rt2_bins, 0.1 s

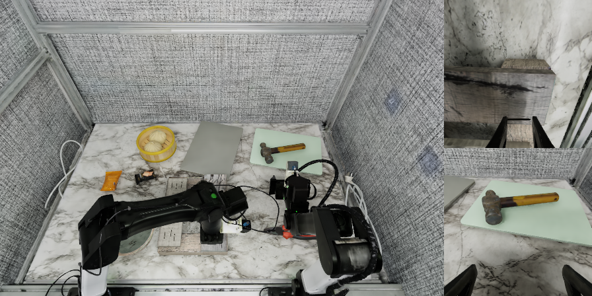R 386 -307 74, 90 -7 -42, -6 -100 5, 92. L 169 -33 83, 3 0 -100, -100 -2 -3, 23. Camera -131 -64 872, 64 0 -77, 0 -100 0

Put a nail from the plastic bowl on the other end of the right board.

0 128 128 128 128 128 128 0 128 128 127 128 128 128 220
